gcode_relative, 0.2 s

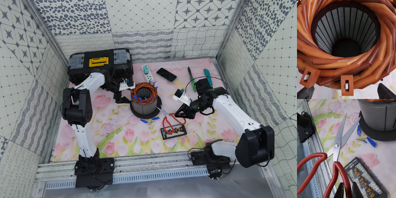R 189 -141 176, 1 74 -67, 80 -41 -44, 10. L 369 109 117, -5 -69 -72, -100 8 -1, 88. Camera -192 20 930, 54 -2 -84, -7 -100 -2

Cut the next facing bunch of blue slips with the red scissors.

T1 G91 G1 X-17.7 Y45.8 Z-1.8 A-0.8 B0.4 C-4.8 S0.0
T2 G91 G1 X-11.3 Y21.4 Z14.5 A0.7 B1.1 C4.9 S83.7
